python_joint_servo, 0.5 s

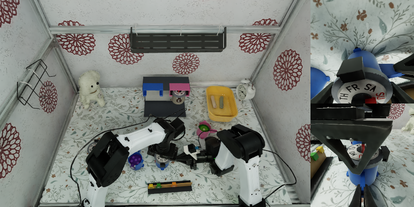R joints 20 125 25 73 -68 -20, 240 -46 41, 0 99 -16, 100 0 -1, 7. L joints -49 114 86 -62 -1 -33, 242 21 68, 0 -1 -100, -29 -96 1, 78. Camera -124 62 897, 64 -1 -77, -2 -100 0
right.servo_j([0.355, 2.181, 0.439, 1.279, -1.192, -0.357])
right.gripper.move(0.007)
left.servo_j([-0.855, 1.998, 1.503, -1.086, -0.018, -0.577])
left.gripper.move(0.078)

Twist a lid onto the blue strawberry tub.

right.servo_j([0.354, 2.181, 0.439, 1.278, -1.195, -0.356])
right.gripper.move(0.000)
left.servo_j([-0.860, 2.000, 1.505, -1.096, -0.029, -0.538])
left.gripper.move(0.091)
